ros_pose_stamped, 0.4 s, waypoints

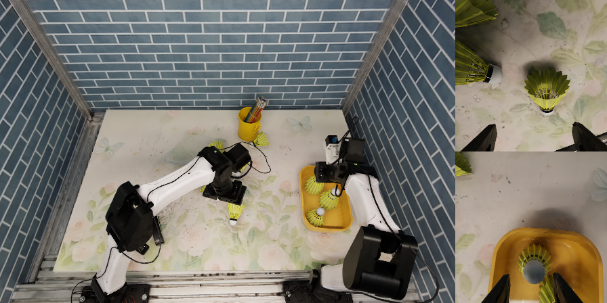R 355 -366 133, 55 2 -84, 1 -100 -3, 43. L 274 -37 100, 1 -14 -99, -34 -93 13, 75. Camera -107 -22 926, 57 -2 -82, -2 -100 1
right_pose: {position: {x: 0.3547, y: -0.3656, z: 0.1334}, orientation: {x: -0.959, y: 0.001, z: -0.285, w: 0.013}}
right_gripper: {position: 0.0426}
left_pose: {position: {x: 0.2738, y: -0.0366, z: 0.1003}, orientation: {x: 0.983, y: -0.171, z: 0.017, w: 0.068}}
left_gripper: {position: 0.0750}

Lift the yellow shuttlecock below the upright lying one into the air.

right_pose: {position: {x: 0.3469, y: -0.3582, z: 0.1583}, orientation: {x: -0.959, y: -0.001, z: -0.284, w: 0.011}}
right_gripper: {position: 0.0431}
left_pose: {position: {x: 0.2640, y: -0.0484, z: 0.0892}, orientation: {x: 0.987, y: -0.145, z: -0.005, w: 0.073}}
left_gripper: {position: 0.0741}
